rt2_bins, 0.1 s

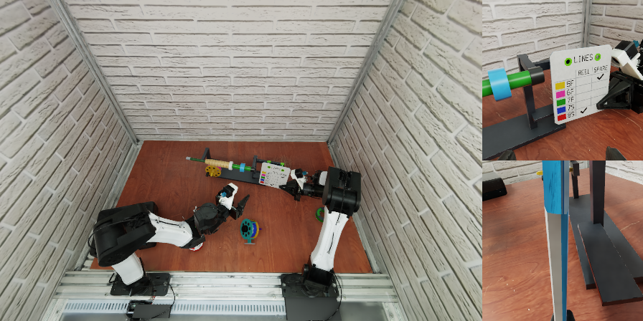R 392 -246 65, 25 95 -18, 95 -27 -13, 3. L 290 -54 177, 77 -63 -7, -63 -78 0, 61. Camera -112 -58 881, 63 0 -78, 1 -100 0

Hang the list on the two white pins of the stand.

0 129 128 128 128 128 128 255 128 128 128 128 128 128 90
